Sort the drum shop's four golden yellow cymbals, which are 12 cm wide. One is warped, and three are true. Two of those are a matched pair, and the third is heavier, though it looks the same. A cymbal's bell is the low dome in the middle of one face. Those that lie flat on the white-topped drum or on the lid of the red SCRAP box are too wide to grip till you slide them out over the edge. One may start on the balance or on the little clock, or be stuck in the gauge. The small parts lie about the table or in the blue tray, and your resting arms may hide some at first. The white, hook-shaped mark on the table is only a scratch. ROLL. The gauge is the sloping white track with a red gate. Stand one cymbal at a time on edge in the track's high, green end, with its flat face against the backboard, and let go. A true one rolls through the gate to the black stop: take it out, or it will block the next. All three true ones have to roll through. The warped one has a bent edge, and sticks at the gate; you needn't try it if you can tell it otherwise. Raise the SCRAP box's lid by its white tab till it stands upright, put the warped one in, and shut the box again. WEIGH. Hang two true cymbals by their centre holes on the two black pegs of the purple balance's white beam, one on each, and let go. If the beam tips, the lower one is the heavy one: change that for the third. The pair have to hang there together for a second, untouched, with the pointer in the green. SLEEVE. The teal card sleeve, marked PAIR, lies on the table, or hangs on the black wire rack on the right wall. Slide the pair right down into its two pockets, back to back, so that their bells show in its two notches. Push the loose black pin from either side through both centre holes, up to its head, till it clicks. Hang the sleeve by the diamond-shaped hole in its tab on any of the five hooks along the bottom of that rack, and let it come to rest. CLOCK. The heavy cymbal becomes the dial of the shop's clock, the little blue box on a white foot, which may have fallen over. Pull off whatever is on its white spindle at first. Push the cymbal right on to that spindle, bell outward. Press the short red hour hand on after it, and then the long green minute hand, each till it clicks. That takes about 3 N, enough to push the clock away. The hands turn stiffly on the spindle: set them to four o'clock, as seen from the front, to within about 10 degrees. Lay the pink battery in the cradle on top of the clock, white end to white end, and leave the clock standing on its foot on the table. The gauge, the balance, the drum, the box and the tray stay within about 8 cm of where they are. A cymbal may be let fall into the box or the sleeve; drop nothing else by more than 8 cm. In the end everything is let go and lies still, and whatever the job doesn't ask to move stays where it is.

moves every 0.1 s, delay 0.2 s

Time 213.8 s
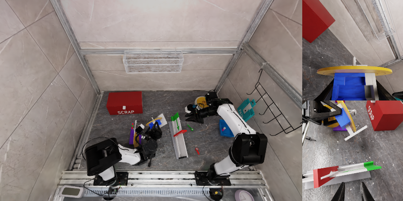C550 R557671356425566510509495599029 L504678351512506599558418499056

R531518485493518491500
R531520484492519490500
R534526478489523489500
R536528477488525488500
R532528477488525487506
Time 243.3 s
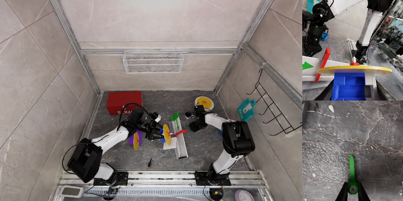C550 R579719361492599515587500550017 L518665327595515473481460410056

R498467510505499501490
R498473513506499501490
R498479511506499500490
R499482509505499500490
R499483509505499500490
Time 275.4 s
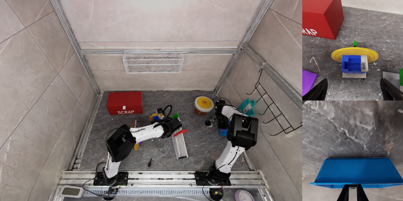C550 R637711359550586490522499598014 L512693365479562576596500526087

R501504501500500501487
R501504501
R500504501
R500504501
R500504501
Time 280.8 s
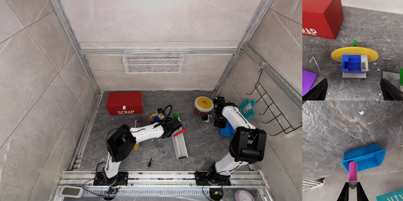C550 R619693353540591504543477588014 L512693365479562575596500526087

R468491496523511519490
R469493499523511520490
R471495503522509522490
R473495507523509523490
R476495512523507524490
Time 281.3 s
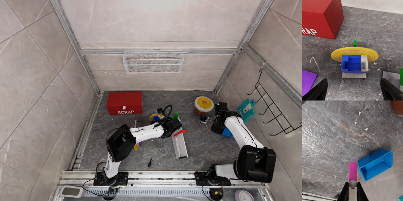C550 R608692346523595521559469575014 L512693365479562575596500526087

R478495514523507524490
R480495518524505524490
R480495521524503525490
R483495525525502525490
R485494528526501525490
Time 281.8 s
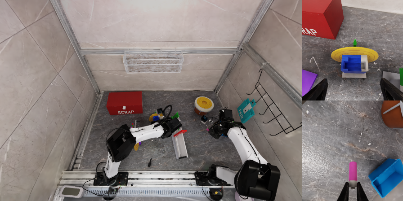C550 R601695346500592540573473562014 L512693365479562575596500526087

R486494531527500525490
R488493533527498524490
R490493537528497524490
R492494538528496523490
R494504533523496522490
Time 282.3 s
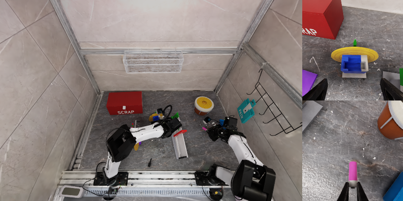C550 R598701351477578559583484554014 L512693365479562575596500526087

R496509527519497520490
R499509521514498514490
R500507516511499509490
R500500515511498504490
R501499513510498502490
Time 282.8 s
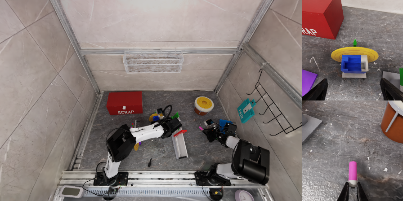C550 R597713355461565566586499552014 L512693365479562575596500526087

R501501511508499502490
R501502509507499502490
R500502506506499502490
R499501505505499502490
R499498505504499501490
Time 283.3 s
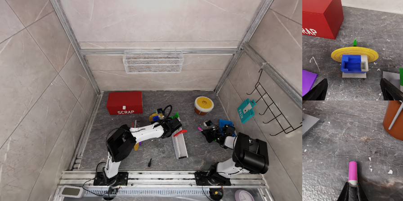C550 R597718356459562567585500552014 L512693365479562575596500526087

R499498504503499501490
R500498503
R499498503
R499498502
R500498502
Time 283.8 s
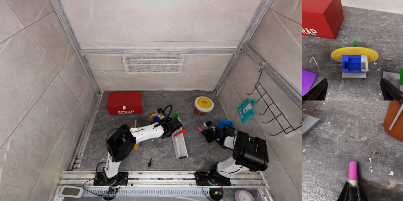C550 R597718357459561568585499553014 L512693365479562575596500526087

R499498502502500501514
R499498502501500501513
R500498501501500501511
R500497502
R500497502
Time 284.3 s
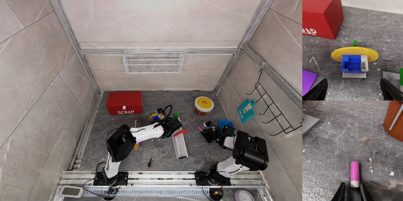C550 R597718357458560568585499553026 L512693365479562575596500526087

R500498502
R501498501
R501498501
R500499500
R500500499499500500500
R499499497498500501500
R498498494496500502500
R497496489491501501500
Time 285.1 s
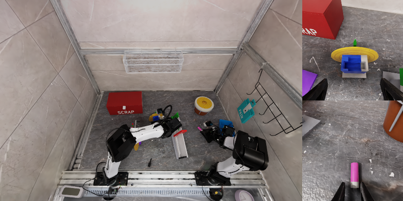C550 R596718357458559568585500553026 L512693365479562575596500526087

R498494486488501499500
R500489485483501494500
R501490483478502489500
R500489484475501485500
R500490483474500483500
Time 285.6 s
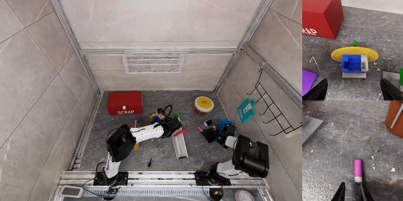C550 R596713355459567562586505551026 L512693365479562575596500526087

R502493483472501482500
R504494483471501481500
R504495484471502481500
R505497485471502481500
R506502487471503481500
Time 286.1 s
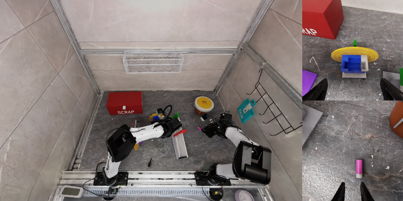C550 R594706355471585544585501553026 L512693365479562575596500526087

R507503489472503480500
R508507495474503481500
R507508498477502482500
R508508498481502485500
R507507498486501488500
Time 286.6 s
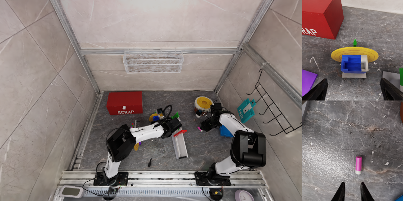C550 R593706359489598516585501553026 L512693365479562575596500526087

R506505496490501491500
R505504498492500493500
R503503499494499494500
R502503501494499494500
R502503501495498494500
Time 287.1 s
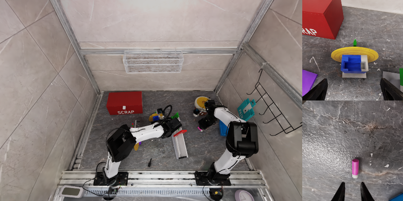C550 R594709361496600506585500552026 L512693365479562575596500526087

R502502501495498495500
R503501498495499495500
R503499496496499495500
R503499495496499495500
R503499494496499496500
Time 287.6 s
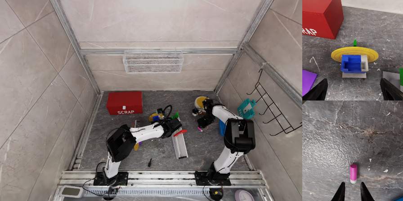C550 R593711363497600504585500552026 L512693365479562575596500526087

R503499494496499496500
R503498495497499496500
R503499495497499496500
R502499496498499497500
R502500498
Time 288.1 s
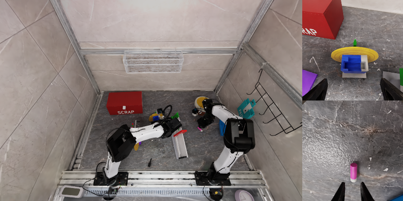C550 R593710363498600503585500553026 L512693365479562575596500526087

hold
hold
hold
hold
R500502503501500501500
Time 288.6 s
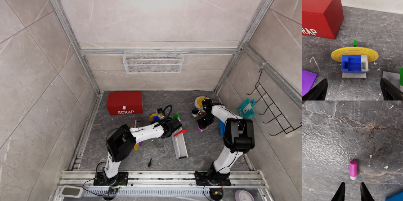C550 R594710362501600501585499553026 L512693365479562575596500526087

R500503506503501501500
R502510506503501501500
R504515506503502500500
R505522502
R504526498
R503524496499502501500
R502521496
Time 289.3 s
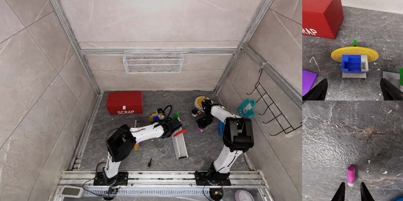C550 R594715363501600502585498553026 L512693365479562575596500526087

R503515496499502501500
R503512495
R503508496
R503507496
R503506496
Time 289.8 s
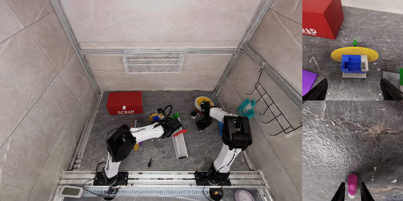C550 R594719363501600501585499553026 L512693365479562575596500526087

R503506495
R503506495499501500474
R503506495499501500474
R502505496499501500488
R502505495499501500488
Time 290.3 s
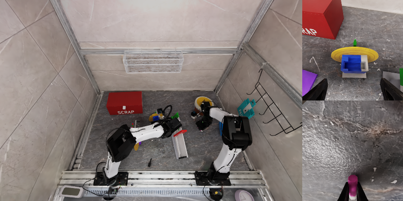C550 R594719363501600502585498553013 L512693365479562575596500526087

R502505496499501500488
R502505496
R502505495
R502505495
R502505494
R502502490497501500490
R502499486495501500490
R501489486495501500490
R501478484494501500490
R501467488496501500490
R502456497
R502457506505501500490
R502463508506501500490
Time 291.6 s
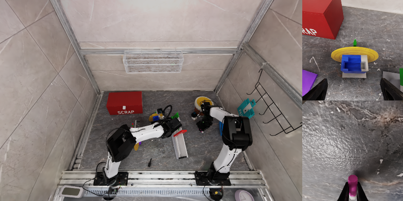C550 R594716359501600495585502552013 L512693365479562575596500526087

R501476503504500500490
R501484501
R501487501
R501487502
R501487502
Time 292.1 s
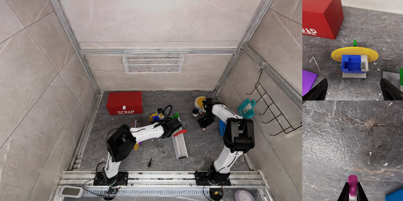C550 R595709361501600498585500552013 L512693365479562575596500526087

R501487503
R501488503
R500491503
R500496501
hold
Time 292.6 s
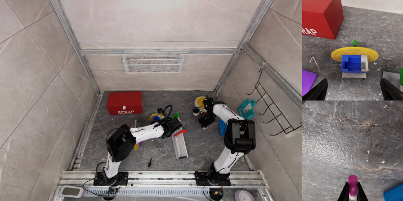C550 R595706362501600501586499552013 L512693365479562575596500526087

hold
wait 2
R496497500501498499490 L495499495
R492494500502496498490 L489497490500499500500
R485486501504491497490 L480493479499498500500
R478480502506487496490 L475483472
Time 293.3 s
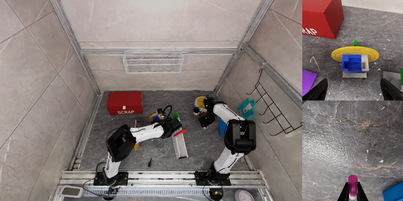C550 R595705362501600501585499552013 L511694365478563575596502526087

R474476503508485496490 L473474467501498498500
R474476504508484496490 L471473465502498498500
R476477504508484497490 L469476465
R477478504507484497490 L466480465501498501500
R482483504506487497490 L471482473501497501500
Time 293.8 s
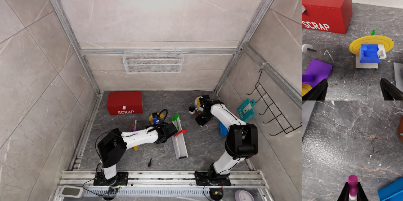C550 R586698362503599510577491564013 L502691354478564574596502527087

R480482504507486497490 L472481473502498501500
R477481505507484497490 L471480471503498501500
R474478506508483497490 L469480467
R469475508509481497490 L475479473503500499500
R466474508510479496490 L480481479503501498500
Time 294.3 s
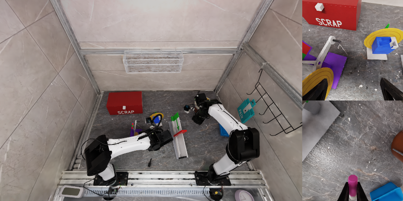C550 R576689363502598519562484577013 L492686341478565573596502527087

R473480506508483497490 L485486487503500499500
R471481506507483496490 L490490492
R469482507507482496490 L493493497
R469484508507483496490 L493494498
R464488508506482495490 L494494499
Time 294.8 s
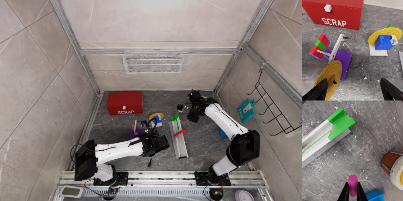C550 R566681365499596528545475586013 L489682336481564574597499526087

R463493508505483493490 L494494499
R463496509505484493490 L495495499
R461500509504484492490 L496496499
R460503509504484491490 L498497500
R459503510504484491490
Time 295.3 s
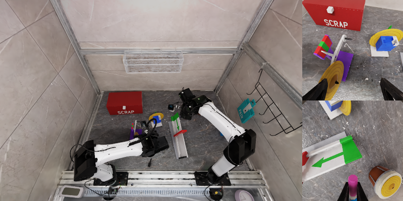C550 R551674367496593536524466591013 L488681335480563575596499526087

R457508509503484490490
R457512509502484489490
R456515509502484488490
R469514506502489491490
R471517505501490491490
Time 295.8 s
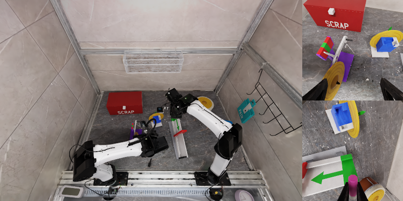C550 R533675369497592539499461592013 L487681335480562575596500527087

R469518506501490490490
R460522508501488489490
R466523504500489490490
R470524502500491491490
R475521504500493493490
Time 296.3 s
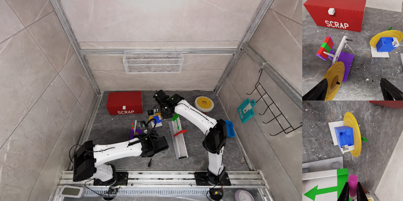C550 R519679371500592539483461590013 L487681335480562575596500527087

R474518507501494495490
R478518504501495495490
R485519502500496496490
R490518502500498496490
R493520502499499496490
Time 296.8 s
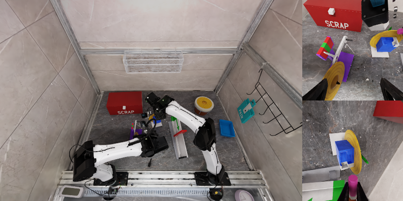C550 R512683372501592540476462589013 L487681335480562575596500527087

R493522502499499496490
R494523501499499496490
R494522501499499496490
R495521501499500496490
R495523501499500496490
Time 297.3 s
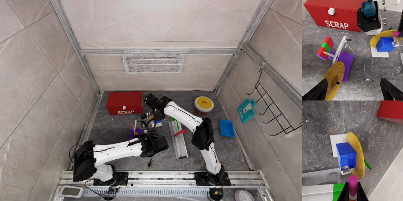C550 R511686373502592538475463590013 L487681335480562575596500527087

R495523500499499496490
R495521500499499496490
R495520500499499497490
R495520500499499497490
R495518500499499497490
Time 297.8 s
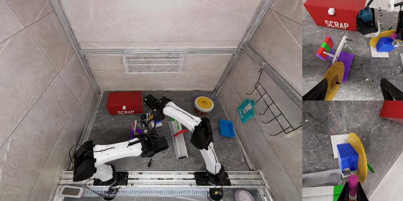C550 R511688373504593537474465590013 L487681335480562575596499527087

R495518500499499497490
R495518500499500497490
R495515500
R497508500
hold
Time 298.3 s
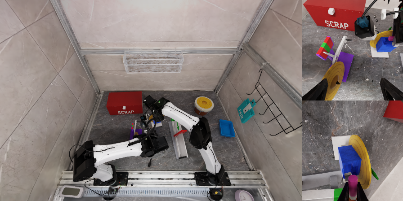C550 R510693372506593536473467590013 L487681335480562575596499527087

R500498501
hold
hold
hold
hold
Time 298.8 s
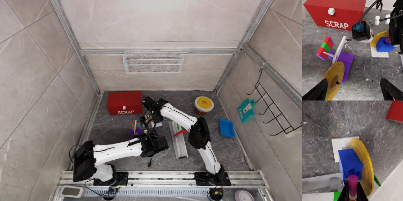C550 R510693373506593537473466590013 L487681335480562575596499527087

hold
R501500500
R500501499
R500502499
R500502499
R500503499
R500504500
R500505500500501499490
R500505500
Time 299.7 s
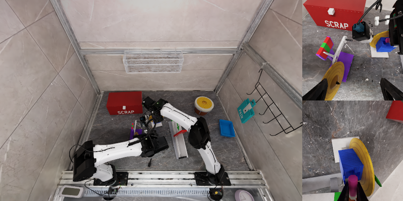C550 R510694373507593536473467590013 L487680335480562575596499527087

R499506500
R499506499
R499506499
R497506499499499500490
R496506499
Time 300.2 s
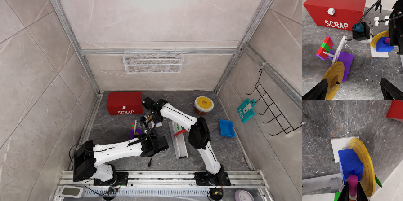C550 R510694373507593537474466590013 L487680335480562575596499527087

R495507498498499501490
R494507498
R494507498
R494506498
R494506498
R494505498
R494505499
R496505500
